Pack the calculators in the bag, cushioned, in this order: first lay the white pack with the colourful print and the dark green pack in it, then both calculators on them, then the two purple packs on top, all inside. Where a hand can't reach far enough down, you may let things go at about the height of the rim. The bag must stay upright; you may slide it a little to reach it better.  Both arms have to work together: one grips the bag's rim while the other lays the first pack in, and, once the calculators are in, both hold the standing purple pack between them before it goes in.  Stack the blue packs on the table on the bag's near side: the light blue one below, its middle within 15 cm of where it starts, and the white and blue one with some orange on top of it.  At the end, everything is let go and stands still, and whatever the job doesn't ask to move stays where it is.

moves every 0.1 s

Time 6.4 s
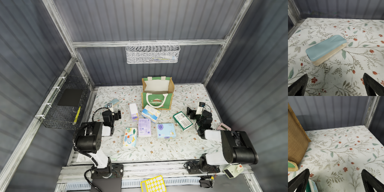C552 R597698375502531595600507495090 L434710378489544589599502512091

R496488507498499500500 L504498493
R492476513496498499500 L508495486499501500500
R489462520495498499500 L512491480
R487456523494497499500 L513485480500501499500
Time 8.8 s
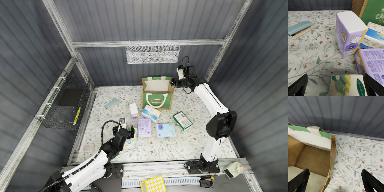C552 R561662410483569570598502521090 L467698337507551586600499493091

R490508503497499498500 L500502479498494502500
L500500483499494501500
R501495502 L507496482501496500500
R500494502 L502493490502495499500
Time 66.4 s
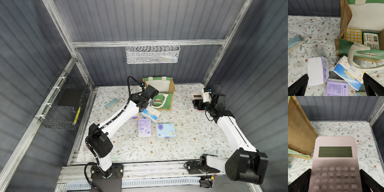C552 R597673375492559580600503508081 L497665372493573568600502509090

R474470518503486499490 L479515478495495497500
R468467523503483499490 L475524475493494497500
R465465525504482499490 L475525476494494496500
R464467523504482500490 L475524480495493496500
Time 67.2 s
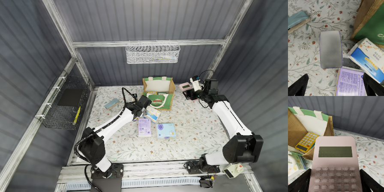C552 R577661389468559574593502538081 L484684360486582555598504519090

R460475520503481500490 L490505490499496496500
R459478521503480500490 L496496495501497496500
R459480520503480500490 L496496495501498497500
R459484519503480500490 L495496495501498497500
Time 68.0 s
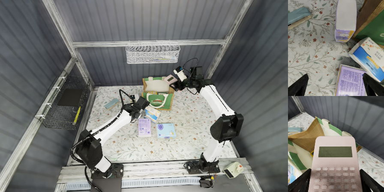C552 R552655404445558560574501567081 L483684358488582556598500522090

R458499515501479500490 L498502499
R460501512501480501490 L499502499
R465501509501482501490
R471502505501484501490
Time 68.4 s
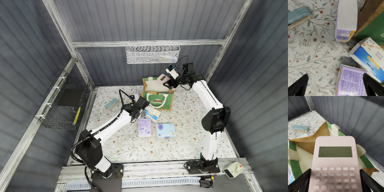C552 R541658410437559550563501578081 L482684358487582556598500522090

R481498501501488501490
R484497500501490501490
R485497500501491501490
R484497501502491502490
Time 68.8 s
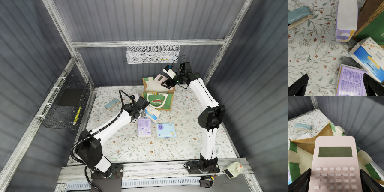C552 R537659411434559546557500582081 L482684358487582556598500522090

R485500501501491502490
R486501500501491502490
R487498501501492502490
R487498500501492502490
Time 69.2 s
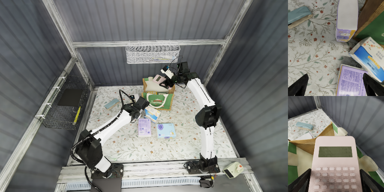C552 R534661413432560543554500584081 L482684358487582555598501522090

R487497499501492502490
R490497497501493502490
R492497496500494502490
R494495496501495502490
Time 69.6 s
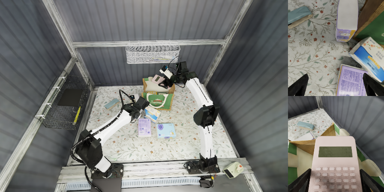C552 R533662413432560541552500586081 L482684358487582555598501522090

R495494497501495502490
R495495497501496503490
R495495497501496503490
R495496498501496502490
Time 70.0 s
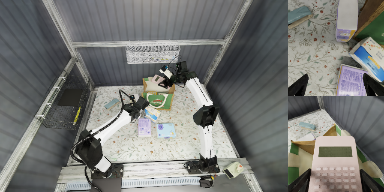C552 R532661413430559540550500587081 L482684358487582555598501522090

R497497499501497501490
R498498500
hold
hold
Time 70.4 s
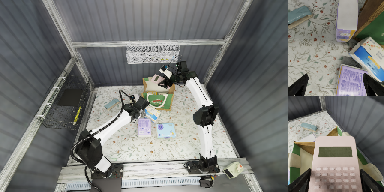C552 R531660412428558539548500588081 L482684358487582555598501522090

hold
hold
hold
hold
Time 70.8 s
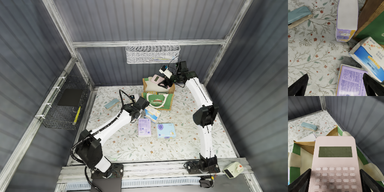C552 R531661412429558539548500588081 L482684358487582555598501522090

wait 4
R498502499 L500502509500504500500
R496504498500499501490 L500503517500508500500
R496515498 L501504530500513499500
R498522499 L503504540500518499500
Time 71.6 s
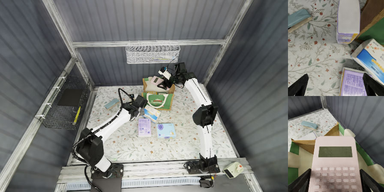C552 R530667412429560536547503588081 L480687363487583554598503517090

R500521499 L508503545501522498500
R500508500506500502490 L512497549503524497500
R500487501510500503490 L516494549504524495500
R500474502511500503490 L517494548505523495500
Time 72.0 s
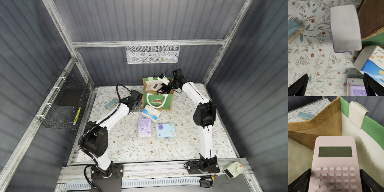C552 R530680412429563533547507588081 L478691375496585553600505500090

R500468502510500503514 L517501540505517495500
R501470499509500502510 L516506533505513495500
R501474498507500502510 L515501522505509495500
R501478497505500502500 L513499522505506495500
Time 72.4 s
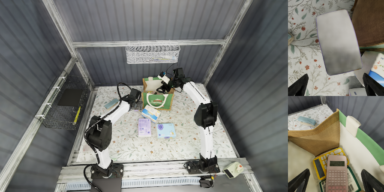C552 R530674413428558537547501588089 L480697382501585552599504490090

R501487496 L512497521506504495500
R502499497 L511500522505503495500
R502509498 L509497519505503496500
R502510499497500499500 L509494518505503495500
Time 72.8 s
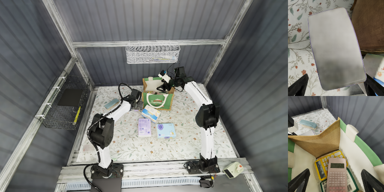C552 R530670412427556539546499589089 L481701384502585552599504489090

R501507500 L509491518506502495500
R501506501 L509492518506502495500
R501505501 L509494518505502495500
R501505501 L508495518505502496500
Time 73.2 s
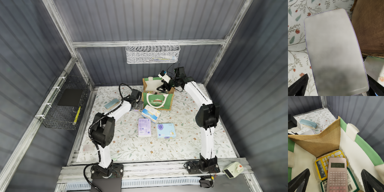C552 R530671412427557538546500589089 L481703386502585553599504489090

R501505501 L508494518505502496500
R500504501 L508491517505502495500
R500503501 L508488515505502495500
R500503502 L507487514505502495500
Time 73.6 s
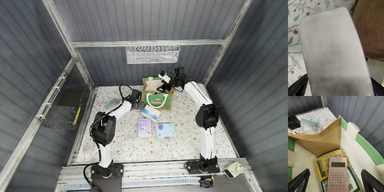C552 R530671411427557538546500589089 L481705387502585553599504489090

R500502502 L508487513505502496500
R500502502 L508487513505502496500
L507487512505502496500
L506489510504502496500
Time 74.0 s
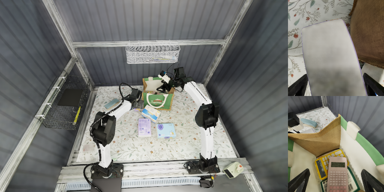C552 R530672412427558537546500589089 L482703389505583555599502488090

L504494506503501497500
L502497503
L502498501
hold
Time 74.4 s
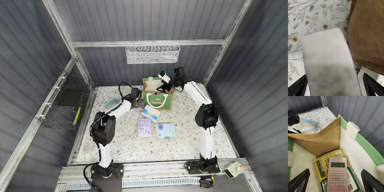C552 R530672412427558538546500589089 L483701391507582556599500488090

hold
hold
R500487499 L500500499500500501460
R500473499 L500500499500500501460
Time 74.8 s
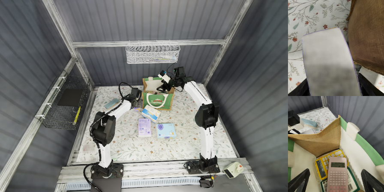C552 R529670412427557538546500589089 L483701391507582557599500488063

R507457491496504501500 L498488495501500501463
R515451481492507502500 L495476491502500502481
R521461471485511502500 L492471483505500503484
R525469467482513503500 L488466476507500504484
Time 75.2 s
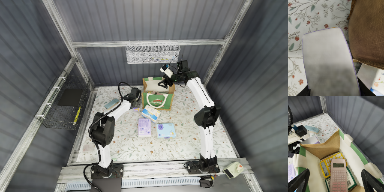C552 R532657409428557539550504587089 L482699389506582557599502487052

R526472467483514503500 L487467475509500504484
R526462462484516504500 L487466468513500506490
R526456457484518504500 L487464462516500508490
R523460458484517504500 L490462459518500508490
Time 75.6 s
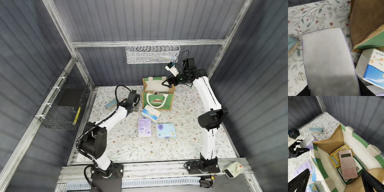C552 R538648400430561538560520578089 L479691376502577563599509486052

R520466462485516503500 L493456464520500508490
R517473466486515503500 L495457470520499507490
R515480467486515502500 L497462471520498508490
R514481466487515502500 L499465470519497508490
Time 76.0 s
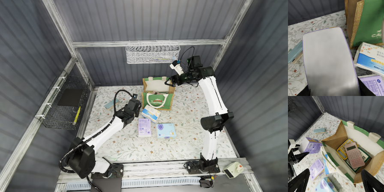C552 R542641391433564537567532567089 L480680365500565576597518484052

R513480467488515501500 L500467471519497508490
R510482463487515502500 L503466472519496508490
R508485461485516502500 L504465473520495508490
R506488467488514501500 L501472480516495507490
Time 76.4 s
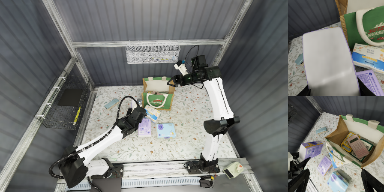C552 R544636383436566538574541553089 L486671355498553585595528484052

R502490463487514501500 L502474482516494506490
R500494460486515501500 L505474482516494506490
R497498455483516501500 L511473480518494507490
R496498453483517502500 L516472480519495507490
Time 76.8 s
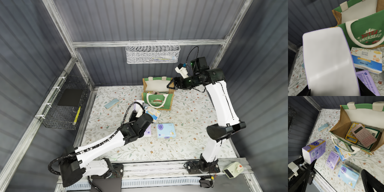C552 R542634371438571535578549539089 L492665348496541591592537487051

R495500454484517502500 L518472485519494507490
R495504456483517501500 L520474488519493507490
R499503471488514500500 L524473492519493507490
R503502485493510499500 L527470494519494505490
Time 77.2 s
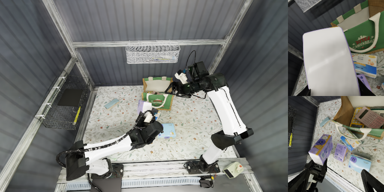C552 R539634359440574531580555523089 L503662344494526596587548493051

R507502495497508499500 L529470498519494504490
R507502496499506498500 L530471500518494504490
R506501496500504498500 L532474505517494504490
R506498496501504498500 L533475508516495503490
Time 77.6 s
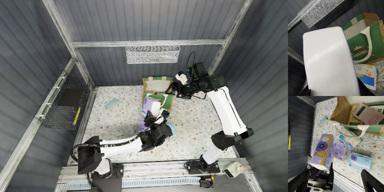C552 R540635359442576531581555518089 L515659345491511599582557501051

R505496497502503499500 L530478512514495501490
R503497498 L524479512512496499490
L519479511511497498490
R499501501 L510480506508498496490
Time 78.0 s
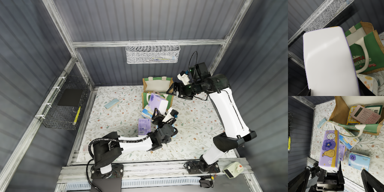C552 R541634358443576533582554516089 L524658348490501599579561508051

R498502502 L506483506506498496490
R498501502 L504487508505498496490
R499499501 L505491510504498497490
L505496510503499499490
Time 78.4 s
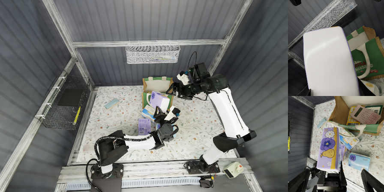C552 R541635358444576533582554517089 L526656351487497599579560512051

L505497508503500499490
L506496507503500499490
L507496508503501498490
L507496507503501499490
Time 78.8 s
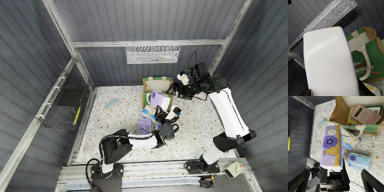C552 R541635358443576533582554517089 L527656353486495599578561514051

L505495505503501498490
L504495503502502498490
L503494502502502498490
L503494502502502498490
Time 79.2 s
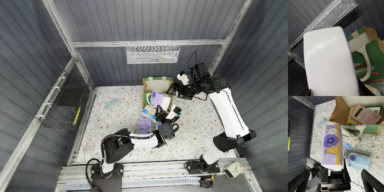C552 R541635358443576533582554517089 L528656353485494599578560515051

L503495502502502498490
L503496502
L502498501
hold
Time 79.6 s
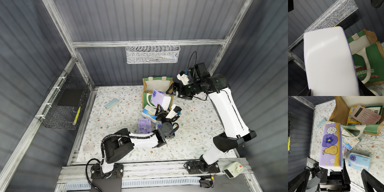C552 R541635358443576533582554517089 L528655354487493599580559515051

hold
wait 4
R496504503500499499500
R491509505501499498500
R485516509502499497500
